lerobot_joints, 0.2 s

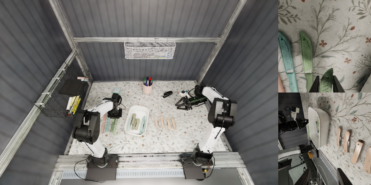R joints -12 113 86 -85 -56 -22, 326 -225 164, -4 86 -51, -4 -51 -86, 39. L joints -12 97 60 -47 -1 -12, 302 244 50, 9 0 -100, 0 -100 0, 19. Camera -129 68 880, 64 -1 -77, -2 -100 0
{"right_j1.pos": -11.8, "right_j2.pos": 112.7, "right_j3.pos": 85.7, "right_j4.pos": -84.9, "right_j5.pos": -56.2, "right_j6.pos": -22.1, "right_grip.pos": 43, "left_j1.pos": -12.3, "left_j2.pos": 97.1, "left_j3.pos": 60.2, "left_j4.pos": -47.3, "left_j5.pos": -1.3, "left_j6.pos": -12.2, "left_grip.pos": 21}

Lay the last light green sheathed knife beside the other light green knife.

{"right_j1.pos": -11.8, "right_j2.pos": 112.7, "right_j3.pos": 85.7, "right_j4.pos": -84.9, "right_j5.pos": -56.2, "right_j6.pos": -22.1, "right_grip.pos": 44, "left_j1.pos": -11.6, "left_j2.pos": 100.1, "left_j3.pos": 57.0, "left_j4.pos": -33.5, "left_j5.pos": -2.9, "left_j6.pos": -11.2, "left_grip.pos": 0}
